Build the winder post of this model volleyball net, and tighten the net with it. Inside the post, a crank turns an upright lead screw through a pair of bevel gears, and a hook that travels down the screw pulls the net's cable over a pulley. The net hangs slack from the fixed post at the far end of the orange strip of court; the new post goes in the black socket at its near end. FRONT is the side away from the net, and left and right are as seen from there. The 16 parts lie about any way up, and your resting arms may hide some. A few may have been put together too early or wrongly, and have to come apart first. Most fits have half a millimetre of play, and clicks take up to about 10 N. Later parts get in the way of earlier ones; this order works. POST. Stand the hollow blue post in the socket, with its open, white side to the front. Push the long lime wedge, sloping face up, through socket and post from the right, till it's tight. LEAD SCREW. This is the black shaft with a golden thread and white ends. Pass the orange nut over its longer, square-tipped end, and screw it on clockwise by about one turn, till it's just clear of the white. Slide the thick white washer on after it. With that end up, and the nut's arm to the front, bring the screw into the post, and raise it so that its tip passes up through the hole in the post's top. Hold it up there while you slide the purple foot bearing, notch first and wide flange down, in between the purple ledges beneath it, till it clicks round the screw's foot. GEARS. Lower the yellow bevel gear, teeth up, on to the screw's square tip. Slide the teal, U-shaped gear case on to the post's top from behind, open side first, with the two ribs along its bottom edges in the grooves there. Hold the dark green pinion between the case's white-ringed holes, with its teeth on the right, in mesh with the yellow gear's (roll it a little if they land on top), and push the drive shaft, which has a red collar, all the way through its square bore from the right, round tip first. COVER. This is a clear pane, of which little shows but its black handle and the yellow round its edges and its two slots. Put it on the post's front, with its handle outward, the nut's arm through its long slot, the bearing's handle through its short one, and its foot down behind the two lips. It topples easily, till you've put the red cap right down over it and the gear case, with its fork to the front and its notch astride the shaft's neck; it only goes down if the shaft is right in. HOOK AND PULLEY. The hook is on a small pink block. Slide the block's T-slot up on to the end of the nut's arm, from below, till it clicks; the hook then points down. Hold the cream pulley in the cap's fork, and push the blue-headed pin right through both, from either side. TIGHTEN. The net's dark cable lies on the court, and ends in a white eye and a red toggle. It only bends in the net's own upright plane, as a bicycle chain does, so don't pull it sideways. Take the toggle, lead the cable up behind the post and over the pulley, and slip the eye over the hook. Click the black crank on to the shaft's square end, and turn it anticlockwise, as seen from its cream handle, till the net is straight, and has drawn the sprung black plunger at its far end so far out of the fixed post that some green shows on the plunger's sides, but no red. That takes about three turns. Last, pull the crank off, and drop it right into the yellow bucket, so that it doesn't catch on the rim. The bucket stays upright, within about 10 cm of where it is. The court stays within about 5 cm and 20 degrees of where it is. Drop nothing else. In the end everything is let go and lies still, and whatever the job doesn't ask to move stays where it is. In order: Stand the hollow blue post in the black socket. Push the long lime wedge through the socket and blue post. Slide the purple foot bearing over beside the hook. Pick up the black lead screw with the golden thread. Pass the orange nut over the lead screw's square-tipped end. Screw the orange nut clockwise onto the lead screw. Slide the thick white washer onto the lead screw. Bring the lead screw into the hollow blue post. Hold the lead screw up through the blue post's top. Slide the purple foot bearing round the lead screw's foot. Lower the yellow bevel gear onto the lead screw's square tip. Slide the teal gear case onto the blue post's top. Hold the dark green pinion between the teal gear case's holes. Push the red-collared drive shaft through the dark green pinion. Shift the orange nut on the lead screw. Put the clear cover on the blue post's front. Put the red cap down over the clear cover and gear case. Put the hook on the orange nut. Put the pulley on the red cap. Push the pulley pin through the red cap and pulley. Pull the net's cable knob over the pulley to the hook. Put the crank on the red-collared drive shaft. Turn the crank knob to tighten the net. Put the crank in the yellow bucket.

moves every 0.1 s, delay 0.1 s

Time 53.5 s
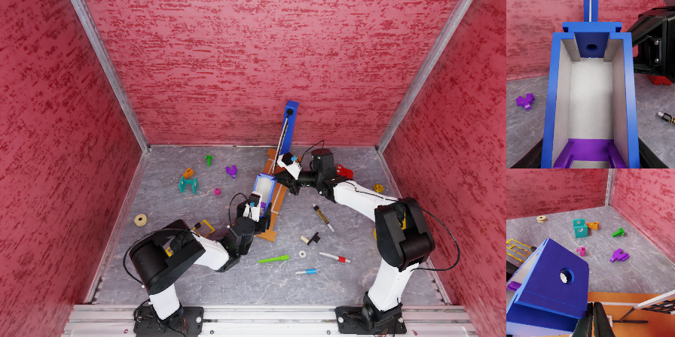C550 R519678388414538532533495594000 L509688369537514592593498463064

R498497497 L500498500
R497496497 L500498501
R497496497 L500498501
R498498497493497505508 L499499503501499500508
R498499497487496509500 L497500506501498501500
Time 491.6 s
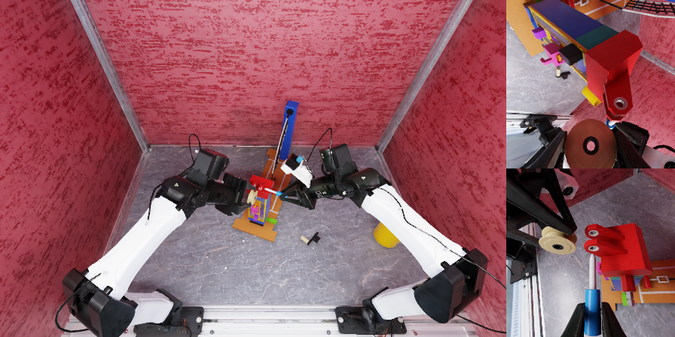C550 R522654353421559516534522591013 L500652351569564535527433569044

L501487503504500498490
L501491502503500498490
L500496501
hold
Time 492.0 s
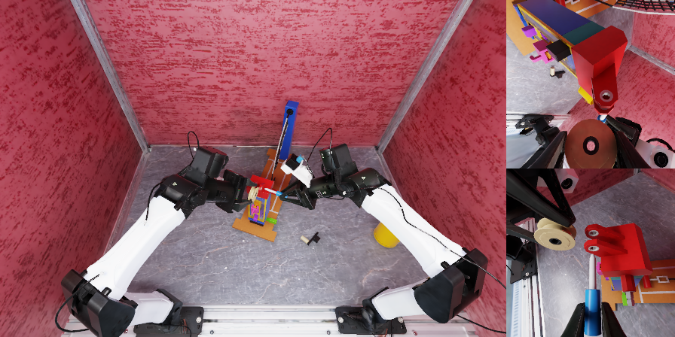C550 R522654353421559516534522591013 L501649352570562537526431567044

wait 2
L498501502
L498502505499498499490
L497503506
L498504505
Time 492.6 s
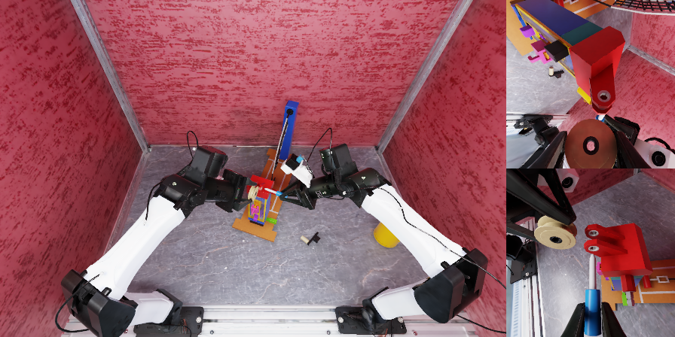C550 R522654353421559516534522591013 L501649353570561537525430567044

L499505503
L499505502
L499506501
L499506501
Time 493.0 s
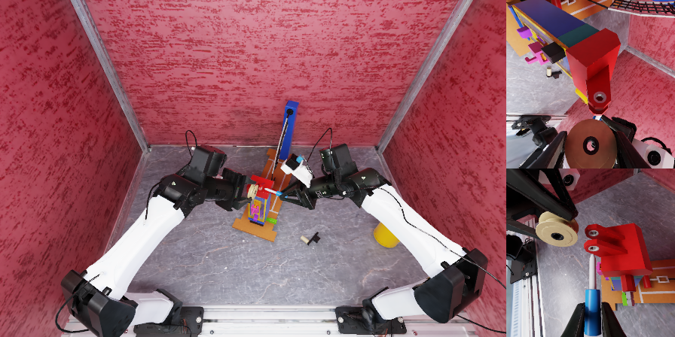C550 R522654353421559516534522591013 L500648354570560538524430567044

L499506501
L499506501
L500506501
L500506501
L500505500
L500504500
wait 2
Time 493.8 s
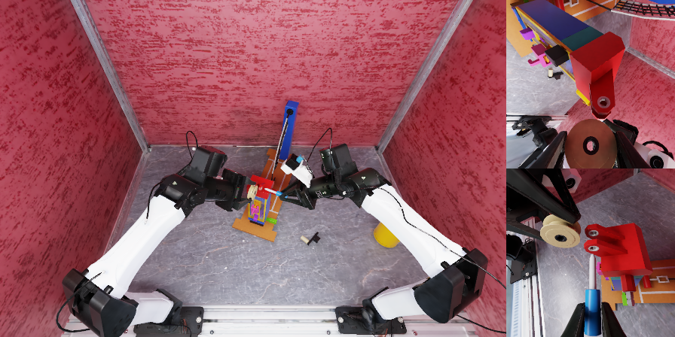C550 R522654353421559516534522591013 L500650354570561537524431568044

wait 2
L501500502
L502502504
L502503506
L503503507
L502502507
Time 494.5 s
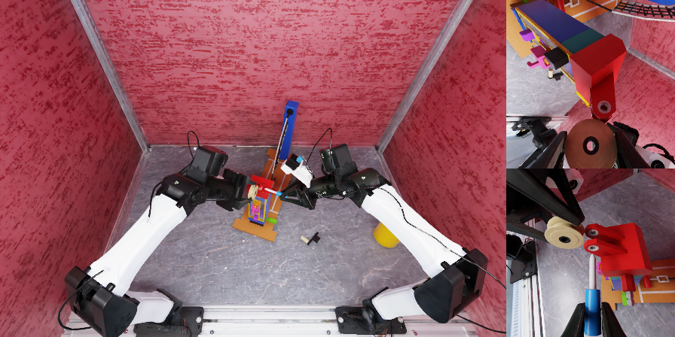C550 R522654353421559516535522591013 L501651355570561537524431568044

L503502506
L502500504
L501499503
L500499502
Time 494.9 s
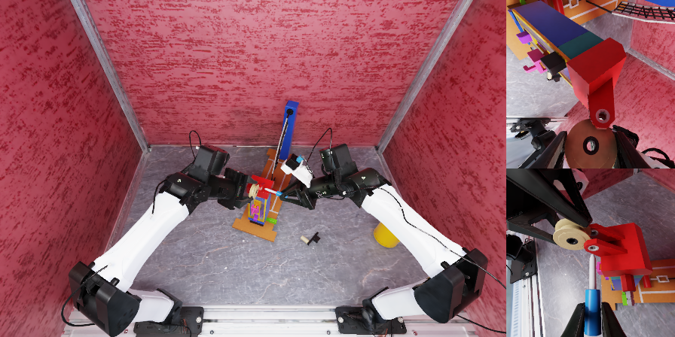C550 R522654353421559516535522591013 L501652356570561537524431569044

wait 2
L501500503
L502502506
L503503508
L503503509
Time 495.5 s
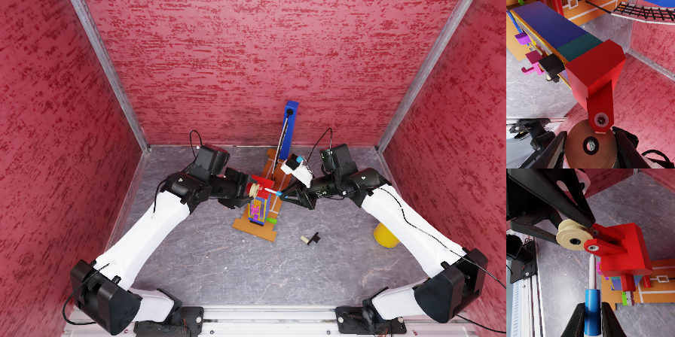C550 R522654353421559516535522591013 L502653358570562537524432569044

L502500506
L502499506501500500490
L502499507
L502498506
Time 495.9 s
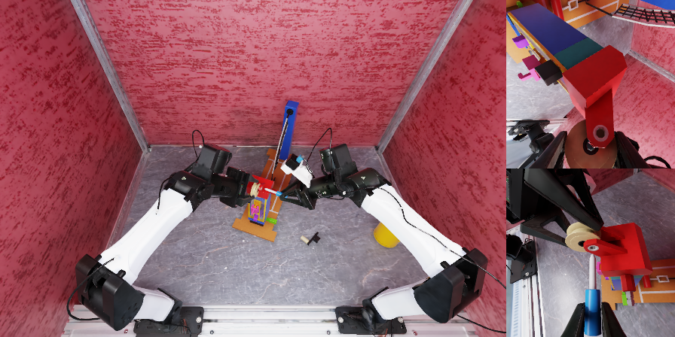C550 R522654353421559516535522591013 L503655359569562536524432570044

L502497507502499501490
L503495508
L502494507
L502495507
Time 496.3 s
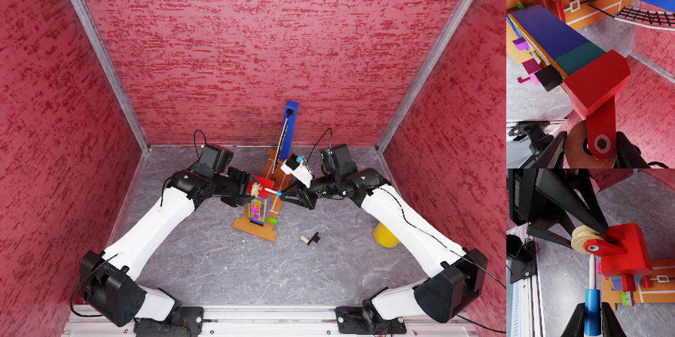C550 R522654353421559516535522591013 L503655360569562536524433570044

L501496505
L501496505
L501496504
L501496504
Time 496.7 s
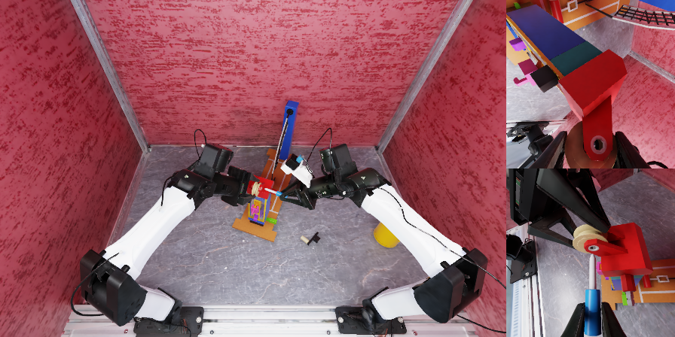C550 R522654353421559516535522591013 L503655361569562536524432570044

L501497504
L500497502
L499498501
L499498500
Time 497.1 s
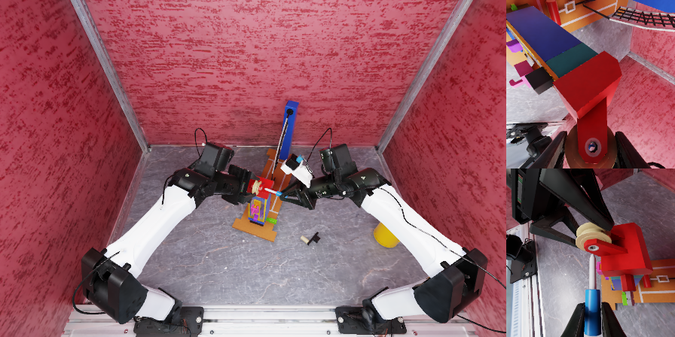C550 R522654353421559516535522591013 L503655362569562537524432569044

L499498500
L499498500
L499498500
hold
hold
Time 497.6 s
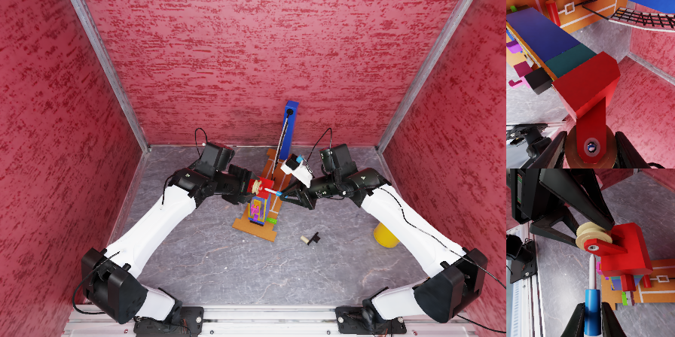C550 R522654353421559516535522591013 L503655362569562538524432569044

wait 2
R500500500502500496490
R500500500503500493490
R500500500504500491490
R501501499505499490490
R502503498504499492490
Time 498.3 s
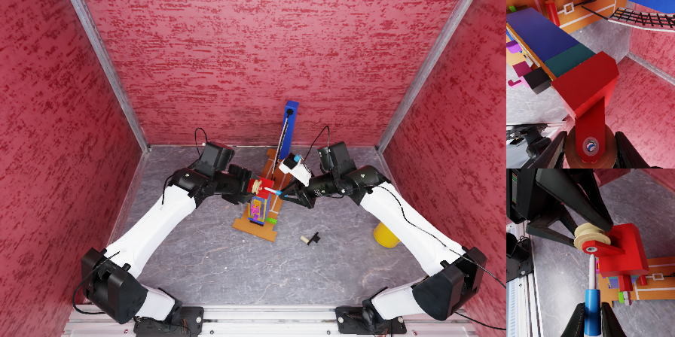C550 R522654353424563518536518591013 L503654362569562538524432569044

R502503499503500494490
R502503499502499497490
hold
hold
